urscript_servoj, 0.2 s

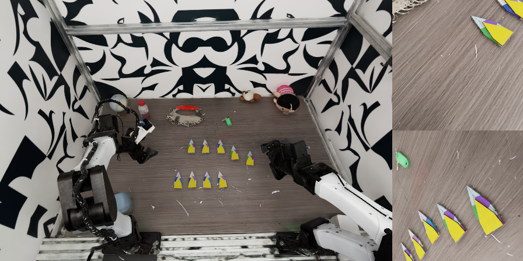R joints 22 60 34 -19 3 76, 289 -199 132, 68 22 -70, -56 -47 -68, 90. L joints 14 85 55 -35 39 55, 336 275 133, 44 -54 -72, -77 -64 1, 90. Camera -148 70 882, 60 1 -80, 1 -100 -1
servoj([0.3762, 1.0539, 0.5907, -0.3346, 0.0496, 1.3336]) # right
rq_move(14) # right
servoj([0.2400, 1.4782, 0.9585, -0.6093, 0.6853, 0.9517]) # left
rq_move(14) # left

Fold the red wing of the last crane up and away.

servoj([0.2939, 1.0241, 0.5847, -0.3798, -0.0214, 1.2355]) # right
servoj([0.2402, 1.4830, 0.9585, -0.6145, 0.6843, 0.9587]) # left
rq_move(13) # left
